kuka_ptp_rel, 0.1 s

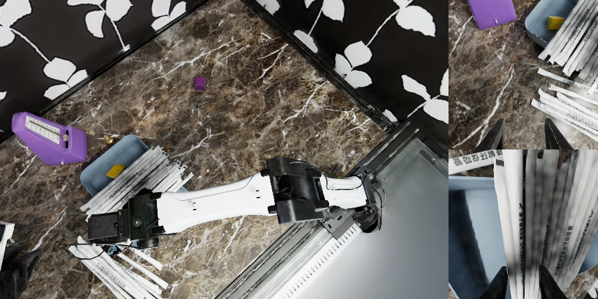R joints 59 135 119 -62 17 -37, 308 102 64, 34 0 -94, 94 5 34, 38. L joints 20 102 83 -58 32 67, 384 345 141, 34 -45 -82, -78 -62 1, 43. Camera 138 13 781, 22 -20 -96, -65 -76 0

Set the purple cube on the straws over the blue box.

R: PTP_REL {A1 -0.86, A2 -1.77, A3 0.04, A4 -1.07, A5 -0.96, A6 1.29}
R: GRIP(37.8)
L: GRIP(43.2)
